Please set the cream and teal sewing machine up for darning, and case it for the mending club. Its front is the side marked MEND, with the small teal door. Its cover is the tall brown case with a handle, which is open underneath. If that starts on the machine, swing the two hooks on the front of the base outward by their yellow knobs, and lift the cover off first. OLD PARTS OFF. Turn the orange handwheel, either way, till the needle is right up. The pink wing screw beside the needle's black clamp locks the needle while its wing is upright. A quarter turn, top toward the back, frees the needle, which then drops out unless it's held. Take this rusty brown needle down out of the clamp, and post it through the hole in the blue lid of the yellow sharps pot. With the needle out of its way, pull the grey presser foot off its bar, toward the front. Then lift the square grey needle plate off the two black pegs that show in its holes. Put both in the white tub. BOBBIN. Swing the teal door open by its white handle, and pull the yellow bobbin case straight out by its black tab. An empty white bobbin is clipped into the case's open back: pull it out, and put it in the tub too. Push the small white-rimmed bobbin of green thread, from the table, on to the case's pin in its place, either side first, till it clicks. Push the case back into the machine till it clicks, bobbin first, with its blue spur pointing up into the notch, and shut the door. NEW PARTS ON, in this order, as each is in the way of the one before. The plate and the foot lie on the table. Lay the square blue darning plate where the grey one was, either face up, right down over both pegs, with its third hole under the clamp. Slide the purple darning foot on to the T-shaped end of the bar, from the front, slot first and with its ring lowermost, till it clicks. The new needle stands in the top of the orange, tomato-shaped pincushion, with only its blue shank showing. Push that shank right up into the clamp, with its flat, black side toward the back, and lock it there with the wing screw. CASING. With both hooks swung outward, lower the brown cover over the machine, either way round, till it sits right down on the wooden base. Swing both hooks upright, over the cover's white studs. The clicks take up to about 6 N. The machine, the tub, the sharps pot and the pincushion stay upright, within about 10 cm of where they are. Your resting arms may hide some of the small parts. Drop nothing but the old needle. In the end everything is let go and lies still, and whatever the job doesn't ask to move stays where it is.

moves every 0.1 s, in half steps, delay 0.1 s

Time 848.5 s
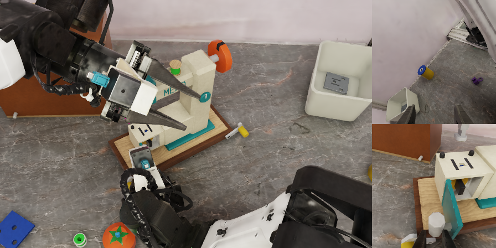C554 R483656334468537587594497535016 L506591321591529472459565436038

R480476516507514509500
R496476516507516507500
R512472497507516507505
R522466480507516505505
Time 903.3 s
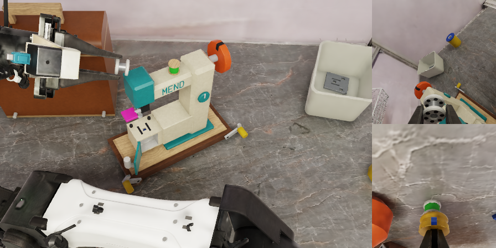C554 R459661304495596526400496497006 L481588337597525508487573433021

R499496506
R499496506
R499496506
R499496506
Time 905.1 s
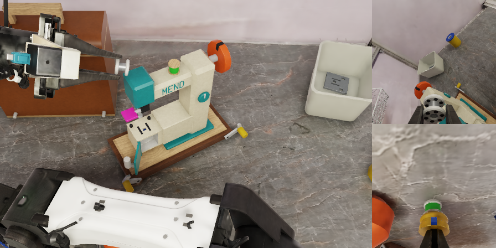C554 R459661304496596526400496496006 L481588337597525508487573433021

R500530498499500494494
R502530496499500494494
R504530496499500494494
R502530498499500494494
R504530498499500494494
R504530496499500494494
R502530496499500494494
R504530496499500494494
R504526498499500494494
R502516500
R502506500
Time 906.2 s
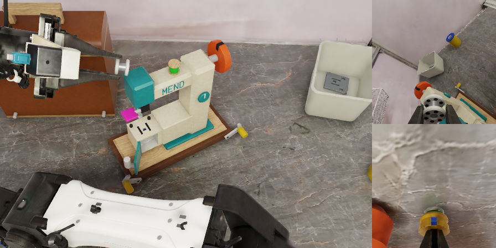C554 R460665304498597525400499496006 L481588337597525508487573433021

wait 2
R498506502
R496512502500500502494
R496514502
R498520500
R500526498
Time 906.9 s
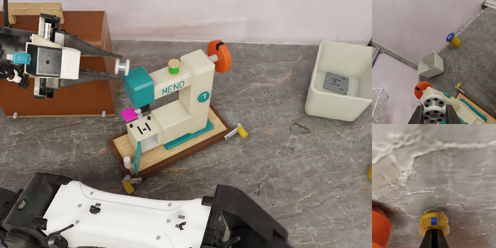C554 R459665304498597526400499496006 L481588337597525508487573433021

R502528498498500498494
R502528498
R502528498
R502528496
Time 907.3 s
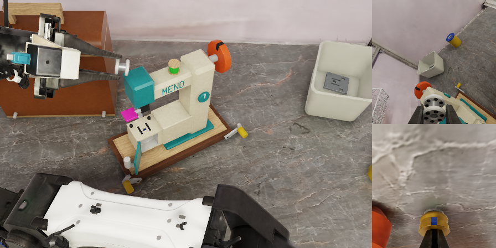C554 R459665304497597526400498496006 L481588337597525508487573433021

R502528496
R502528498
R502528498
R502528496
R502528496
R502528498
R502528498
R502528498
R502528496
R502528498
R500504498500500502494
R498482500501500506494
R496458502503500510494
R492432503504500517494
R489408505506500521494
R487384505509500525494
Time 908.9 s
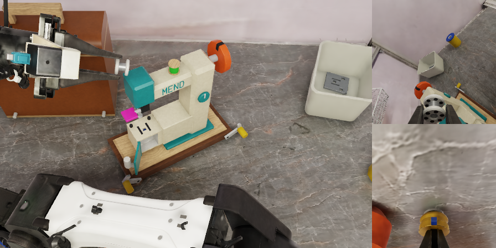C554 R459665304496596526400497496006 L481588337597525508487573433021

R477356509513500540494
R470340513518500552494
R480338512523502559494
R487338511525502563494
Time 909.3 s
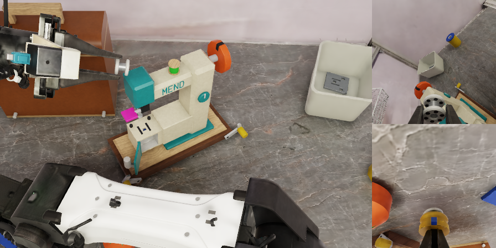C554 R458651305482593531402482496006 L481588337597525508487573433021

R499342510527504566494
R501344510526506568494
R502358514522514567494
R500370520516522566494
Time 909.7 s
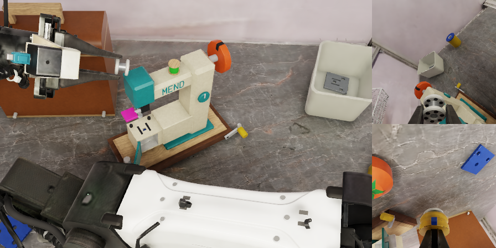C554 R463638305463585539408462495006 L481588337597525508487573433021

R499390526509530563494
R500406530503536561494
R502418532499540560494
R504422537497544560494
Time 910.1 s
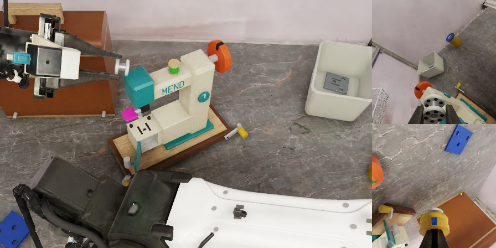C554 R465634306454577544416446507006 L481588337597525508487573433021

R506424539495546560494
R504422539495546562494
R506422539493546562494
R506424539493546564494
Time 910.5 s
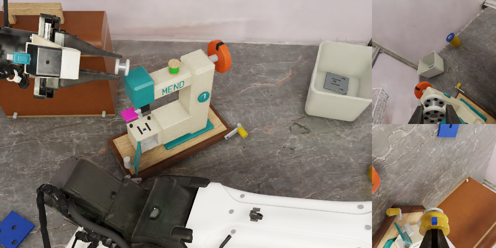C554 R469635310452572550429435526006 L481588337597525508487573433021

R507422539492544566494
R508422537492544566494
R508420537492544566494
R508418537492544568494
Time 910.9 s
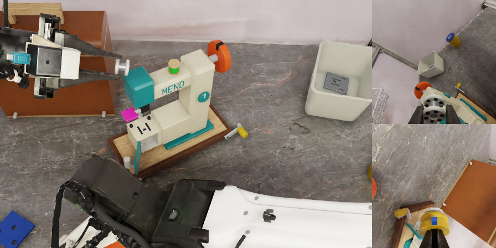C554 R472636314451568555450426546006 L481588337597525508487573433021

R510420535492544568494
R514420534494542570494
R514420534494542570494
R514418534494542572494
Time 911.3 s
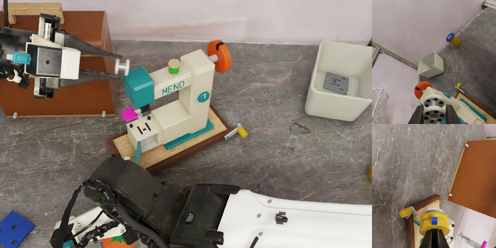C554 R477637317450563560474424559006 L481588337597525508487573433021

R512416534494540572494
R514414534496540572494
R516416532495540574494
R518414532495540574494
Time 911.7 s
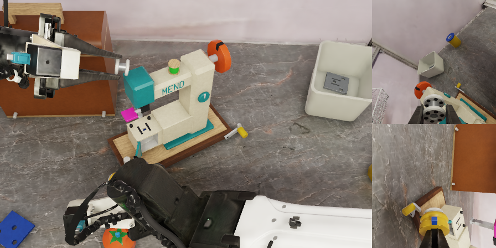C554 R481638319450559564497425566006 L481588337597525508487573433021

R521416531495538574494
R521414531495538576494
R521414529495536576494
R521414529497536576494
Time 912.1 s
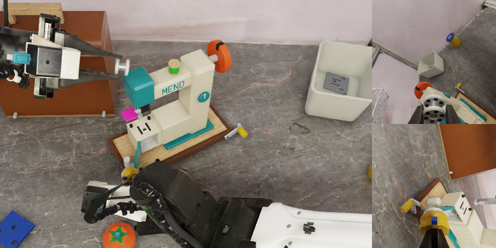C554 R486638322450554568523432570006 L481588337597525508487573433021

R523414527497536576494
R525414525497536576494
R527414525497534578494
R527414525499534578494
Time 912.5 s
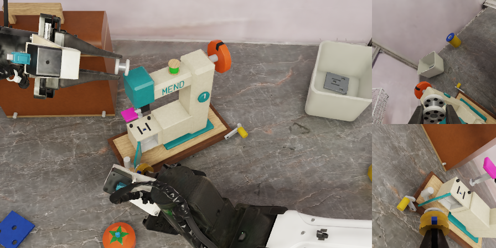C554 R492639323451548573547445569006 L481588337597525508487573433021

R527414523499532578494
R528414521501532579494
R527412523501530581494
R527412523502530583494
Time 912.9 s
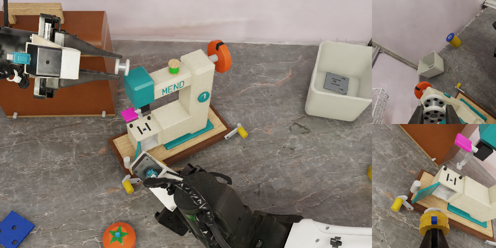C554 R498639325452543577568462563006 L481588337597525508487573433021

R523420527502530583494
R519424528504528583494
R506438535507524575494
R497454540506520567494
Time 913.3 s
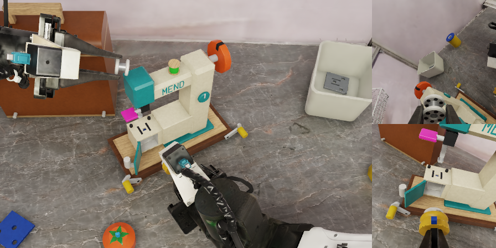C554 R502639327453534581582484554006 L481588337597525508487573433021

R483478542508514553494
R475482543511510544494
R472464533514504538494
R470454531516502534494
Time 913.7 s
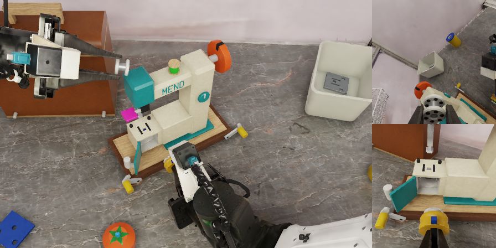C554 R502650332456535583587492549006 L481588337597525508487573433021

R466440532518500534494
R464446534516500532494
R464446530515500530494
R467442526515500528494
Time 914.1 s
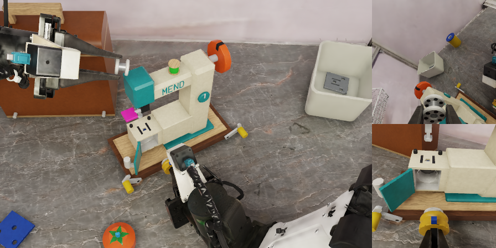C554 R500654334456534583587493549006 L481588337597525508487573433021

R469438525515500528494
R471442525515500526494
R473444523513500524494
R473446523513500524494
